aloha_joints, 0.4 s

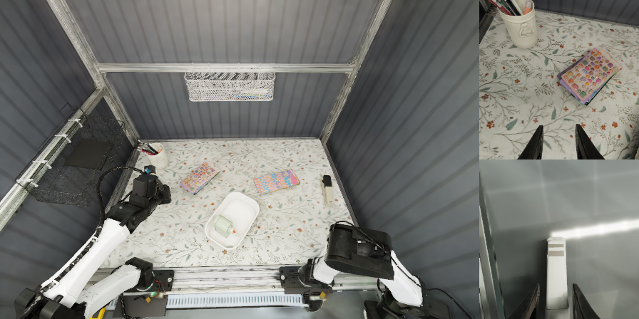R joints -114 84 41 -42 25 73, -156 -490 31, -41 9 -91, 15 99 3, 34. L joints -19 55 45 -32 -15 -20, 294 253 184, 76 1 -65, 10 -99 10, 29. Camera -126 -47 876, 64 -1 -77, -2 -100 0
[-0.327, 0.957, 0.777, -0.553, -0.260, -0.355, 0.32, -1.992, 1.464, 0.718, -0.736, 0.433, 1.278, 0.37]

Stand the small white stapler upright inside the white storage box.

[-0.327, 0.957, 0.777, -0.553, -0.260, -0.355, 0.33, -2.007, 1.465, 0.694, -0.692, 0.424, 1.251, 0.07]
